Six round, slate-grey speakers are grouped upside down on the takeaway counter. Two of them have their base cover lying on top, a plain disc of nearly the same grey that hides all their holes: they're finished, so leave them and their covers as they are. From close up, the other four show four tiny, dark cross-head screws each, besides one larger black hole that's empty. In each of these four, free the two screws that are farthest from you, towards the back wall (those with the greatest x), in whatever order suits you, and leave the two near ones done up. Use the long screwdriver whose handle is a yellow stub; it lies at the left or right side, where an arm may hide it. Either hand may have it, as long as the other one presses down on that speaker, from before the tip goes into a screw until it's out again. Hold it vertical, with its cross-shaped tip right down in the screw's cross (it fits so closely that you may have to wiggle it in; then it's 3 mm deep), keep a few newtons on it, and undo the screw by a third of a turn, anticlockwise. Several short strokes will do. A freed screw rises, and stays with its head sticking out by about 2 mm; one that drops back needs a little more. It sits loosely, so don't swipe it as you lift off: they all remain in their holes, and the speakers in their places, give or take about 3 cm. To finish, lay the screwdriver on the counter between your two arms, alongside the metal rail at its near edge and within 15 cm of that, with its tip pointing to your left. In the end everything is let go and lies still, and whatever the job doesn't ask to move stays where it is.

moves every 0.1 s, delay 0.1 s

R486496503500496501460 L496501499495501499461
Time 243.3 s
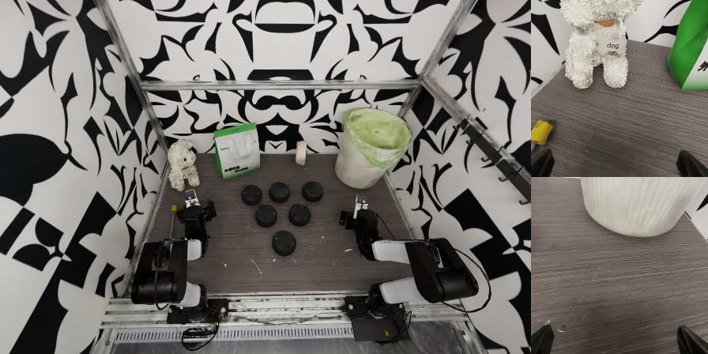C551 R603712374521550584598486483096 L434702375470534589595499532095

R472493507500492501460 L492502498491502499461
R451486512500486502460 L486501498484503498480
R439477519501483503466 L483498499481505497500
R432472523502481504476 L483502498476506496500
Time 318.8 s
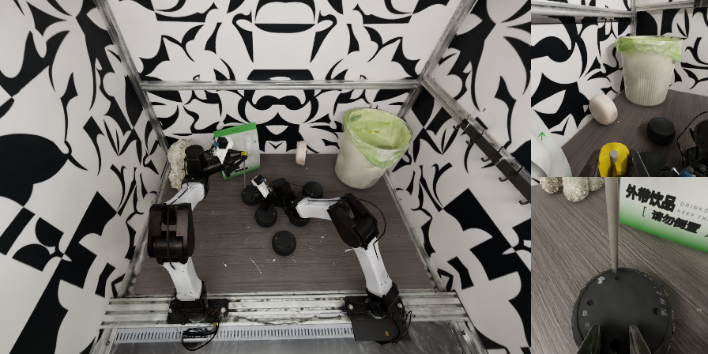C551 R492714394430550551559502580023 L484657400587501550549504413022

R503514495497499497500
R503514495497500497500 L499498501
R503514495497500497500 L499498501
R503514495497499497500 L499498501
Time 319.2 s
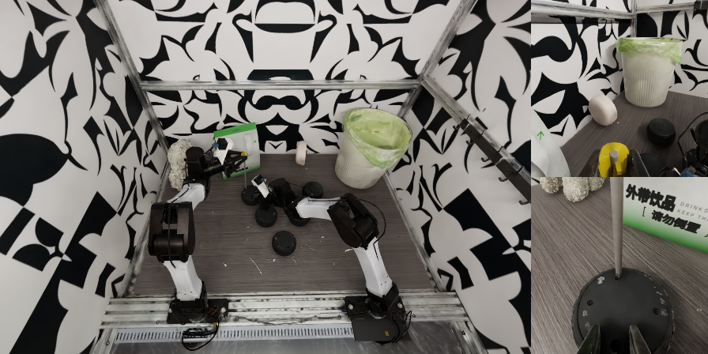C551 R492714394430550551559502580023 L484658401587500550550503413022

R503514495497499497500
R503514495497499497500
R503514495497500497500
R503514495497499497500
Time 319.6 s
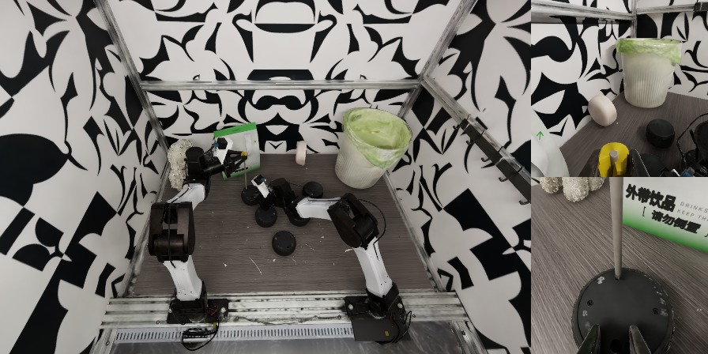C551 R492714394430550551559502580023 L484658401587500550550502413022

R503514495497499497500 L499501501
R503514495497500497500 L498503501
R503514495497499497500 L498503501
R504514495497499497500 L498503501
R503514495497500497500 L498503501
R503514494497499497500 L498503501
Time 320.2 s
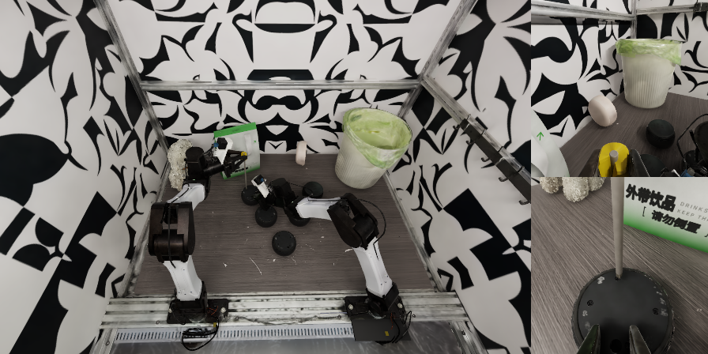C551 R492714394430550551559502580023 L484657401587499550550502413022

R503514495497499497500 L498503501
R503514495497500497500 L498502501
R503514494497499497500 L499503501
R503514495497499497500 L500504500
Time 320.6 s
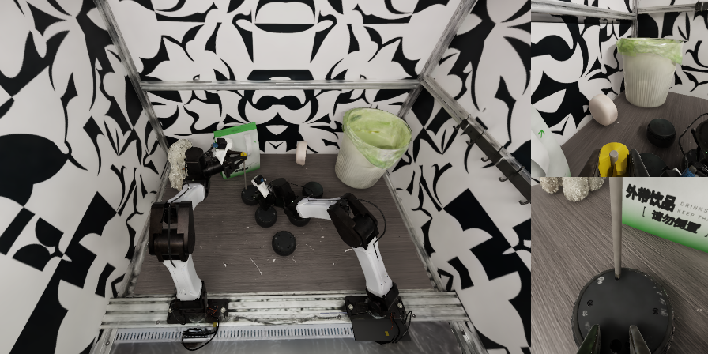C551 R492714394430550551559502580023 L484658401587500550550502413022

R503514495497500497500 L500509500497501500490
R503514494497499497500 L500515501494501500490
R503514495497499497500 L503513505492501500490
R503514495497499497500 L506511509490502500490
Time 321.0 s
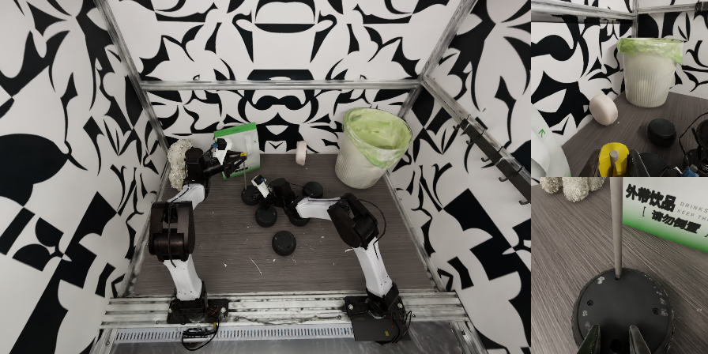C551 R492714394430550551559502580023 L484659401587499550550502413022

R503514495497499497500 L496508509492501496490
R503514495497500497500 L486505505496501492490
R503514494497499497500 L489510493501500494490
R503514495497499497500 L496516482505500498490
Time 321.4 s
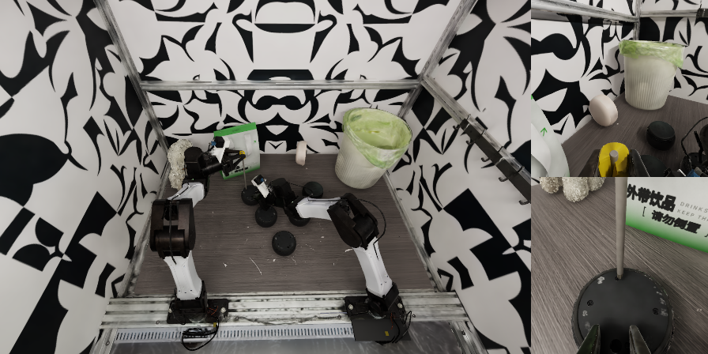C551 R492714394430550551559502580023 L481659402587496550550497413022

R503514495497500497500 L511522482501500507490
R503514495497499497500 L522526487496500513490
R503514495497499497500 L523523502488500513490
R503514495497500497500 L520518513483500510490
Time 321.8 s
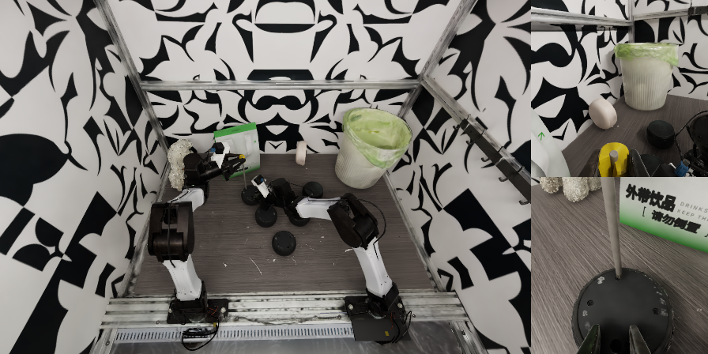C551 R492714394430550551559502580023 L485659398587498549549508413022

R503514495497499497500 L504511522482500501490
R503514495497499497500 L489504524485500494490
R503514495497499497500 L481504510494500490490
R503514495497499497500 L476505498501500489490
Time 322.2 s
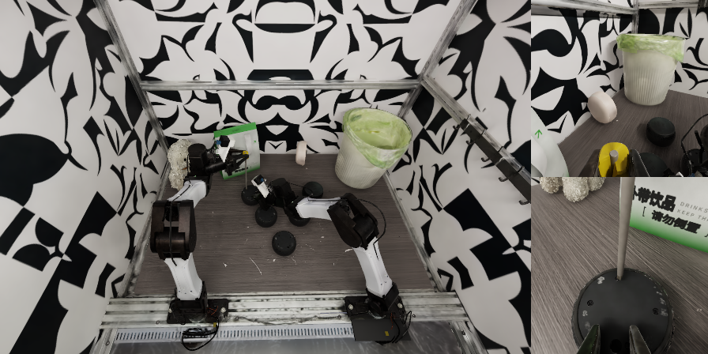C551 R492714394430550551559502580023 L484659404587501550550497413022

R503514495497499497500 L491512484505500495490
R503514495497500497500 L505519478506499502490
R503514495497499497500 L521523483500500509490
R503514495497499497500 L529527490493500515490
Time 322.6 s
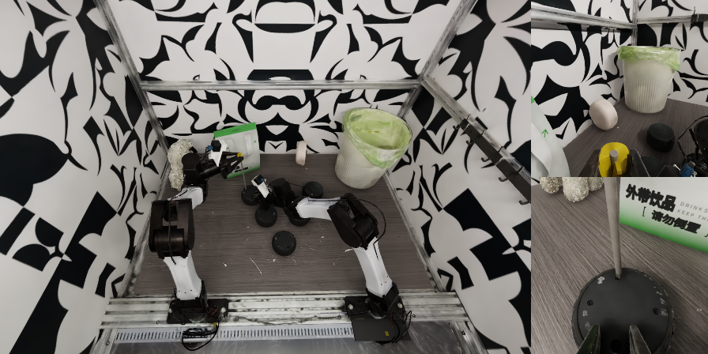C551 R492714394430550551559502580023 L482659399587494550550504413022

R503514494497499497500 L527521506486501512490
R503514495497499497500 L521515516481501507490
R503514495497500497500 L503512518483501500490
R503514494497499497500 L491509515487501495490
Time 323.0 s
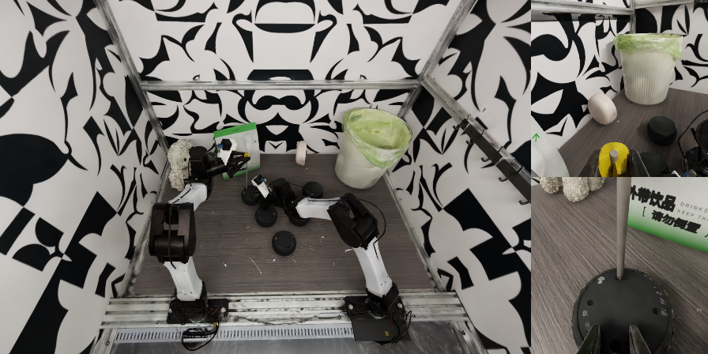C551 R492714394430550551559502580023 L487659402587503550550503413022

R503514495497499497500 L485506510491501493490
R503514495497499497500 L487506507493501493490
R503514495497500497500 L491507500497501496490
R503514495497499497500 L494507494500500498490
